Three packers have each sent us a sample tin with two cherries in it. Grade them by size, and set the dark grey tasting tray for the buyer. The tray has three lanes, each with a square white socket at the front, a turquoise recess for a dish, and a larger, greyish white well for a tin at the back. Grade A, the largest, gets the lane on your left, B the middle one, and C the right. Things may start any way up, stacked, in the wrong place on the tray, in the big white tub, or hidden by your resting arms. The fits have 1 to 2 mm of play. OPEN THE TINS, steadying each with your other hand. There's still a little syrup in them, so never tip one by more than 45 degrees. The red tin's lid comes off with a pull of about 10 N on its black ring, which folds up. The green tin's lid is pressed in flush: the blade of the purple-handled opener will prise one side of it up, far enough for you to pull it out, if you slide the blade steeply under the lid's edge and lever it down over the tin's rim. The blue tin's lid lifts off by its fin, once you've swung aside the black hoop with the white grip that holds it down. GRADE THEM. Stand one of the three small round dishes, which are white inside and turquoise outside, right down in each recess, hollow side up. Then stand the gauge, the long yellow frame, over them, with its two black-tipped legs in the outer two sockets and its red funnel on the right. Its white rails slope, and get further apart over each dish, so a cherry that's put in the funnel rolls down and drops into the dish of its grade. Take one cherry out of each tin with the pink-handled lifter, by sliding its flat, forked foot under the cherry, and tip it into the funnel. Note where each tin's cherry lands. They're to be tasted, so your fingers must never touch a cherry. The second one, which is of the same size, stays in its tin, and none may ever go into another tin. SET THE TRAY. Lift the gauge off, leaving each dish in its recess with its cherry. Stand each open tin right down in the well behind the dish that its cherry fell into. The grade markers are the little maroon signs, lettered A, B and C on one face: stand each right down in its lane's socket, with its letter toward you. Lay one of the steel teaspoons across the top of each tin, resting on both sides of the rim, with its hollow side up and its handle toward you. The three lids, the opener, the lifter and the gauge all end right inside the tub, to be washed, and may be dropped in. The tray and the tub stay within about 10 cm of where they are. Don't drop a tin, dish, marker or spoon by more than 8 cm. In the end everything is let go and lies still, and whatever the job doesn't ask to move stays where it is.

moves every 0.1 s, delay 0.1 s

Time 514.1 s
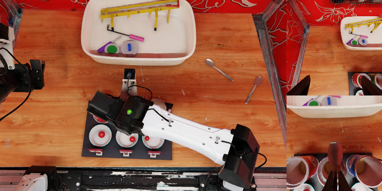C567 R491678321503579562600500496007 L428631326502565576600500498081

R459498504503501500494
R460500504503501499494
R467500504503501499494
R475505503503501499494
R481507502503501499494
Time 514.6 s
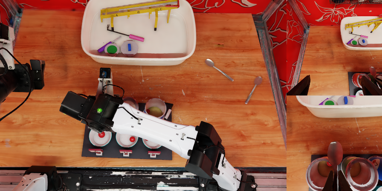C567 R474680322501578562600501497007 L428631326502565576600500498081

R482507503503501500494
R483506503503501500494
R486503503503501500494
R491498502503501500494
R496495502503501500494
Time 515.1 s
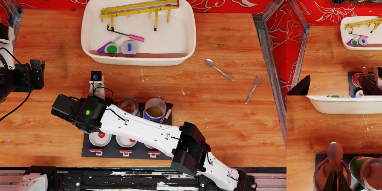C567 R467686323502579562600500497007 L428631326502565576600500498081

R499493502503501500494
R498493502504501501494
R498497502504501501494
R498500502504501501494
R498503502503501501494
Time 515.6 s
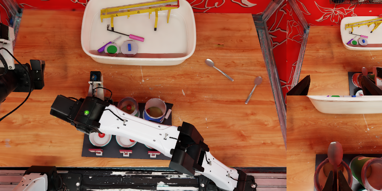C567 R467686323503579562600499497007 L428631326502565576600500498081

R498505502503501501494
R497501502503501502494
R497501502503501502494
R497501502503501502494
R497500502503501502494
